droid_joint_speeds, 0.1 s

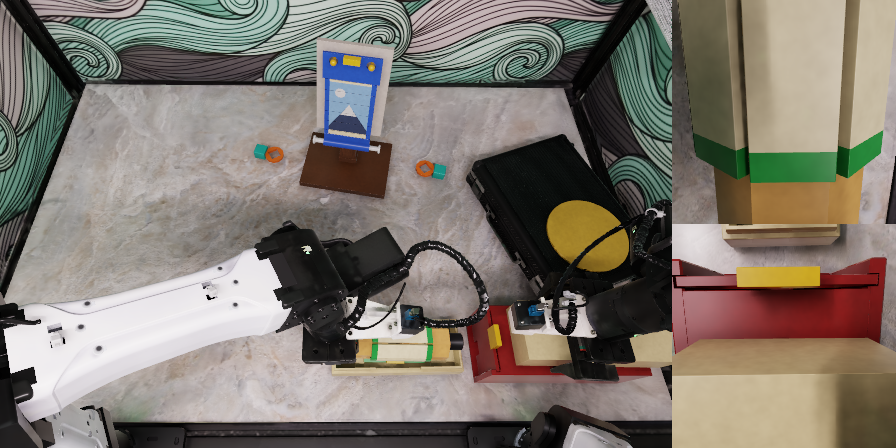R joints -20 66 48 -77 -14 -110, 152 -317 117, 2 25 -97, 100 -1 2, 93. L joints -62 102 79 -60 5 28, 148 -17 108, -2 -16 -99, -100 1 2, 24. Camera 11 -5 708, 47 -1 -88, 0 -100 1

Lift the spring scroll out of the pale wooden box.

[0.00, 0.00, 0.00, 0.00, 0.00, 0.00, 0.00, 0.22, -0.40, -0.08, -0.31, 0.01, -0.12, 1.00]
